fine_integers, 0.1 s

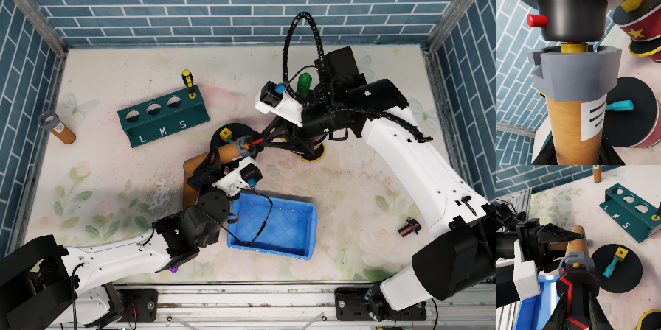R 312 -45 234, -3 81 -59, 97 -11 -20, 20. L 306 53 159, 97 -13 -21, -24 -60 -76, 37. Camera 10 -12 845, 37 1 -93, 0 -100 -1
31233,-4546,23367,-17902,-14341,-6984,1983,30585,5344,15907,-18581,10486,-16040,3733

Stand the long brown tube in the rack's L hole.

31128,-4543,23176,-17951,-14290,-6908,820,30584,5340,15906,-18581,10516,-16050,2658
